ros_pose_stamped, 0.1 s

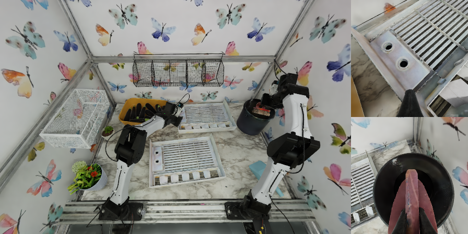R 493 -486 249, 53 -18 -83, -34 -94 -1, 17. L 528 18 71, 56 -44 -71, -62 -79 0, 0. Camera -53 42 802, 63 0 -77, -1 -100 0
right_pose: {position: {x: 0.4931, y: -0.4863, z: 0.2487}, orientation: {x: 0.942, y: -0.167, z: 0.289, w: 0.045}}
right_gripper: {position: 0.0166}
left_pose: {position: {x: 0.5276, y: 0.0177, z: 0.0713}, orientation: {x: 0.873, y: -0.301, z: 0.362, w: 0.127}}
left_gripper: {position: 0.0000}

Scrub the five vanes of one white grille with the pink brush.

right_pose: {position: {x: 0.4823, y: -0.4678, z: 0.3089}, orientation: {x: 0.919, y: -0.161, z: 0.354, w: 0.063}}
right_gripper: {position: 0.0000}
left_pose: {position: {x: 0.5246, y: 0.0194, z: 0.0653}, orientation: {x: 0.879, y: -0.301, z: 0.349, w: 0.125}}
